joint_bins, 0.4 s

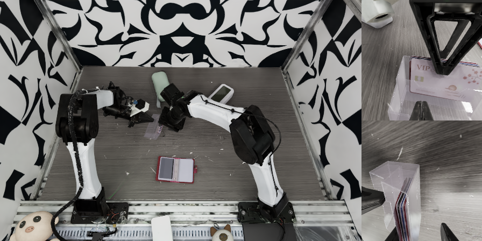R joints 44 126 99 -41 -13 61, 343 77 62, 10 42 -90, -24 -87 -43, 42. L joints 1 129 83 -49 65 99, 378 143 52, -7 -91 -42, -100 8 -1, 0. Camera -93 18 839, 51 -1 -86, 0 -100 1

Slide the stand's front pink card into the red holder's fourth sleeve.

128 126 127 126 128 128 112 128 128 128 128 128 128 0
